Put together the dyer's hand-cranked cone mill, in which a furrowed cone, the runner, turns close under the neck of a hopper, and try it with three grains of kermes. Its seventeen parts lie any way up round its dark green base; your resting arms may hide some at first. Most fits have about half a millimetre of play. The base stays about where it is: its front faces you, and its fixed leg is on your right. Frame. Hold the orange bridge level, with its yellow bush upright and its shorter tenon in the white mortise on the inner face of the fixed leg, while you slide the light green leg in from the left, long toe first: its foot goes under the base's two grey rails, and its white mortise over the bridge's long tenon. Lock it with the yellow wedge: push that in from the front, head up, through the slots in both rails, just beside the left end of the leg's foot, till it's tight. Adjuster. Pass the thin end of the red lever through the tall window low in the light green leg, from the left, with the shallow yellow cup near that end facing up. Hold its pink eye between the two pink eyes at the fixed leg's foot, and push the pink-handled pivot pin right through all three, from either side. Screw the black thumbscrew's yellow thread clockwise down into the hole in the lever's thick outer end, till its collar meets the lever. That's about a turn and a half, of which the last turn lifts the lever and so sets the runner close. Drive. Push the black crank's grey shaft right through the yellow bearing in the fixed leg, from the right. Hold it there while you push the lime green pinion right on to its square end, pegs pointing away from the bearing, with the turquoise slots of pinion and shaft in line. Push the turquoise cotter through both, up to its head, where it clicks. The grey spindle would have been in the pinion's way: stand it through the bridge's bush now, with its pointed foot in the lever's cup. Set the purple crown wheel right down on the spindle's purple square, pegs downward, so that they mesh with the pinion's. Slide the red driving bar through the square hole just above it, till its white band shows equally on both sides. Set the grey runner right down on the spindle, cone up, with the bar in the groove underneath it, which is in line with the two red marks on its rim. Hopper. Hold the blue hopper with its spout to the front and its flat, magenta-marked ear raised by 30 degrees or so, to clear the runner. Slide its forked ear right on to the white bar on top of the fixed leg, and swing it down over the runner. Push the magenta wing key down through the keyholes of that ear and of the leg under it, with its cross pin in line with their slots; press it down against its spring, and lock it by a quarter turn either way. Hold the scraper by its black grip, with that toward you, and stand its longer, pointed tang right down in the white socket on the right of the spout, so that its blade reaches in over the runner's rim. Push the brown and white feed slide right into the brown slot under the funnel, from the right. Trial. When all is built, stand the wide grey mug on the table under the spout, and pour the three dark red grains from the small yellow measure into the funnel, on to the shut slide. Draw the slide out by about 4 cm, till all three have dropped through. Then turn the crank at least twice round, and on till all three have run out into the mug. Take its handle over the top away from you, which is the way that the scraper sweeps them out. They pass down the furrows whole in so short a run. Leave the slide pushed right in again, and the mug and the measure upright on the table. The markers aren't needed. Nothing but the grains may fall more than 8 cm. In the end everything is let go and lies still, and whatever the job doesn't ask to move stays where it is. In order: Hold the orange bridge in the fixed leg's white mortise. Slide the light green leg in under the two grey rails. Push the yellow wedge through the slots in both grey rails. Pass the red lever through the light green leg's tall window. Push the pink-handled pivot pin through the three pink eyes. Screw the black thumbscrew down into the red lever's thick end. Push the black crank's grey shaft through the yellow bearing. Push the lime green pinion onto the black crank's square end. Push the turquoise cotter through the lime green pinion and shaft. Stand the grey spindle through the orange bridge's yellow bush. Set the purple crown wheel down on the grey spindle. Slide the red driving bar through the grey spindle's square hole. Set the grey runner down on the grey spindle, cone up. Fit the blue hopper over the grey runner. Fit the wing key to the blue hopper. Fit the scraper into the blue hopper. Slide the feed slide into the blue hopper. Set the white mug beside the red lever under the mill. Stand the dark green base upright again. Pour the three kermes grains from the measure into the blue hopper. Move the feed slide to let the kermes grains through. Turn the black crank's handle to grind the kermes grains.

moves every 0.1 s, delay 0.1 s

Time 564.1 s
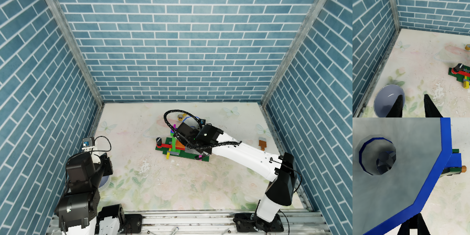C550 R525676353511586550598498482013 L428654330484553583598498520029

R499500499500500500521
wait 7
R500498499
R500495497
R500486492
R501478487
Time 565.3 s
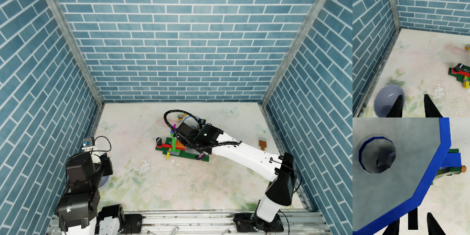C550 R525676353511586550598498481036 L428654330484553583598498520029

R506468480
R515464476500500499500
R534472482497501497500
R548478490496501496500
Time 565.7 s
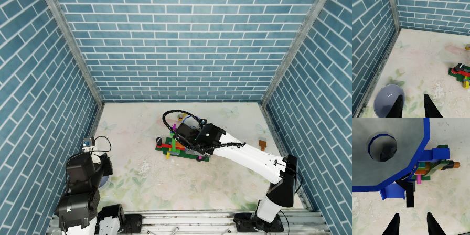C550 R525671349511586549598498482036 L428654330484553583598498520029

R558499504492501494500
R565520515488500491500
R566538519485497491500
R561544520485493493500
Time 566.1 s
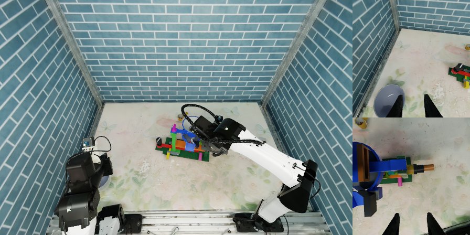C550 R542667349517588544597493477036 L428654330484553583598498520029

R558543517487491498500
R556539516489490502500
R553537518493491505500
R551536522496492507500
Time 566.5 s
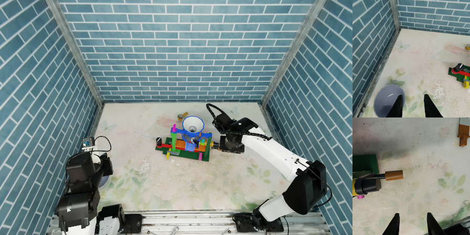C550 R566683353524593526596481477036 L428654330484553583598498520029

R549534530501494508500
R550532538505496509500
R553529541510498508500
R557531542511498507500
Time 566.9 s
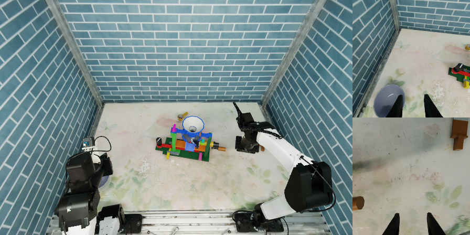C550 R589697360519596521596487474036 L428654330484553583598498520029

R561531535512498505500
R564529532513498503500
R560523525514498501500
R555519521514497500500
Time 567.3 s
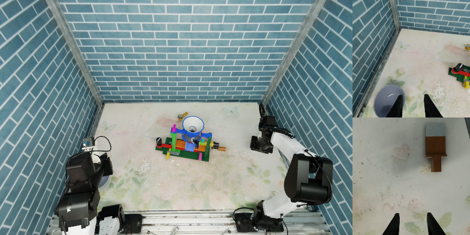C550 R609706366517595526594493467036 L428654330484553583598498520029

R538512517512496499500
R526508515509495499500
R511503513507494500500
R503502511505495500500
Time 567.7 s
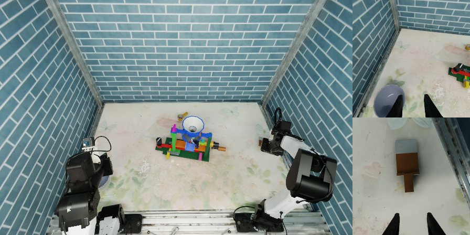C550 R625711368519592534593495463036 L428654330484553583598498520029

R500502508503496501500
R500503506502497501500
R499503505502497501500
R500504504502498501500
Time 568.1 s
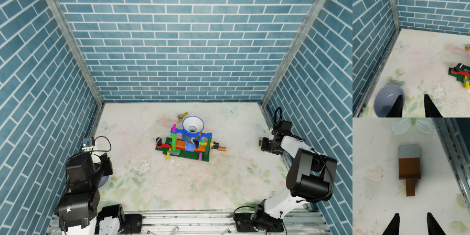C550 R625711370518591537594496466036 L428654330484553583598498520029

R500503503
R500502502
hold
hold
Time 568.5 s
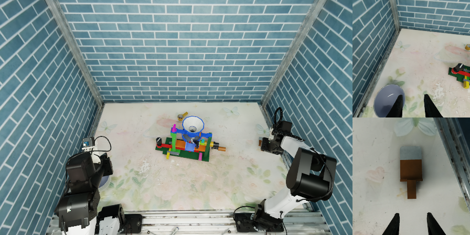C550 R625712370516591539594497467036 L428654330484553583598498520029

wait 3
R500503500
R501506501
R501513504
R501519507
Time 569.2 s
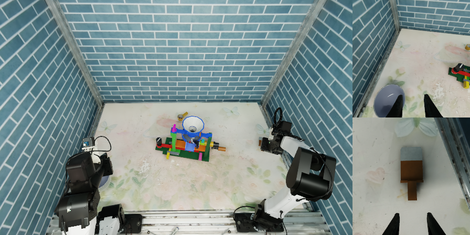C550 R625713371516591539595497468036 L428654330484553583598498520029

R502523509500499500500
R502523511
R502517512
R501512511
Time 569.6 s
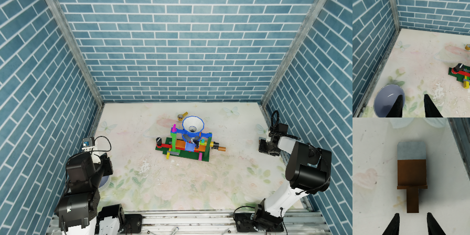C550 R626721373515592537595497468036 L428654330484553583598498520029

R501506509
R500503507
R499501505
R498500503
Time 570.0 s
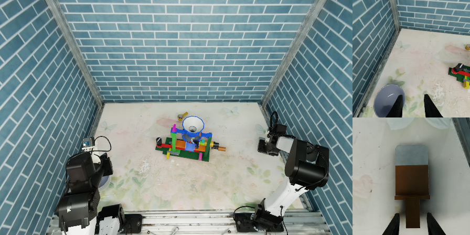C550 R627723375516591538595497468036 L428654330484553583598498520029

R498500502
R498500501
R498500501
R498500501
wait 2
R500500500500500500464
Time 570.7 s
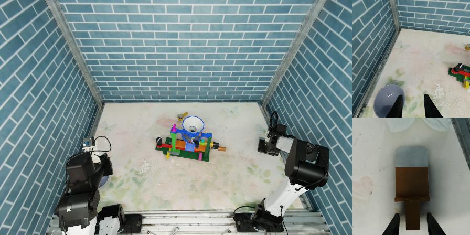C550 R627723375516591539595497468036 L428654330484553583598498520029

R500500500500500500464
R500500500500500500484
R500500500499500500486
R500500500500500500486
R500500500500500500486
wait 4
R500495501
R500490502
R501484503
R501478503501500499490
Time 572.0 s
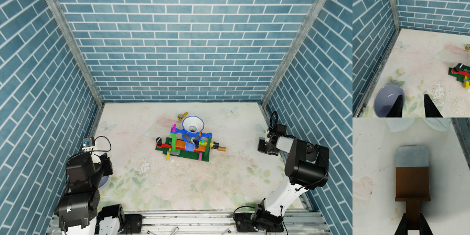C550 R627723375516591538595497468015 L428654330484553583598498520029

R501471504
R501465505503499499490
R496457506503496499490
R491452507503492499490
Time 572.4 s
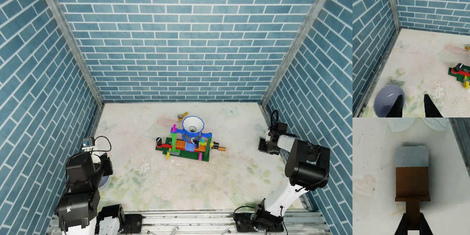C550 R627721374515592536595497468015 L428654330484553583598498520029

R477445505501482499490
R463441502499474500490
R450435495498465500490
R443431488498459501490
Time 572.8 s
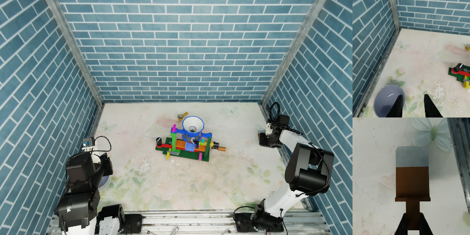C550 R621707378510591539599497484015 L428654330484553583598498520029

R440431477497456501490
R439432470497455501490
R439437463497455502490
R439440458497455503490
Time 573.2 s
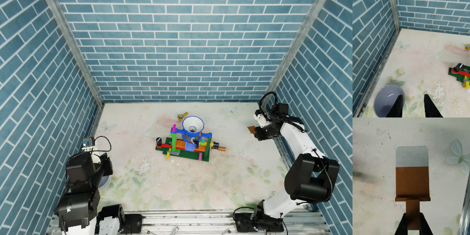C550 R604687376493592540597496526015 L428654330484553583598498520029

R440446458498454504490
R441449459498453504490
R441456463500451505490
R441462466501451506490
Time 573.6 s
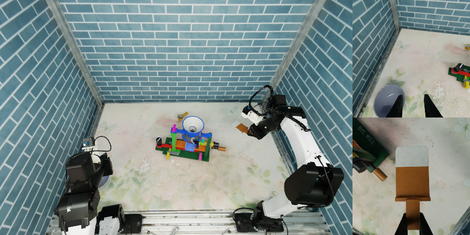C550 R586672369476591533576497565015 L428654330484553583598498520029

R441479476501453507490
R441494485501455508490
R448505492501464507490
R455507495501471507490
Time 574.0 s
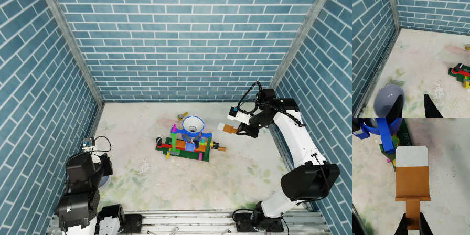C550 R568666366459589520538497592015 L428654330484553583598498520029

R469502495502482506490
R479498496502489505490
R488495496501495504490
R492496495500497504490
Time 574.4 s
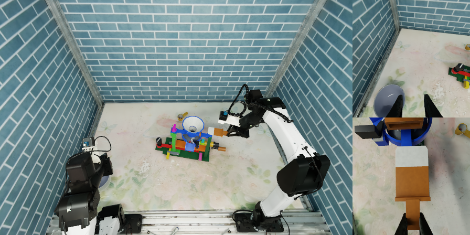C550 R559669366454588513521496598015 L428654330484553583598498520029

R494496494499498503490
R495496494498498503490
R495497493498498503490
R495497493498498503490
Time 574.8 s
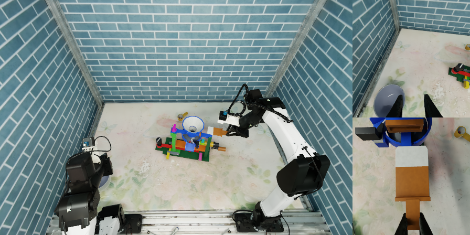C550 R558669366453587514520495598015 L428654330484553583598498520029

R496497493498499502490
R497498494
R498498495
R500498496
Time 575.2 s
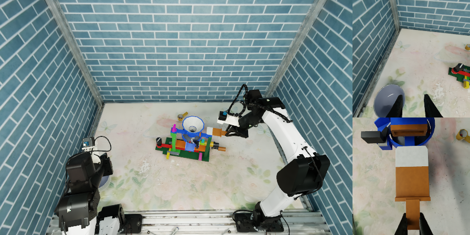C550 R557668366451586512518497598015 L428654330484553583598498520030

R500498498
R501498499
hold
hold
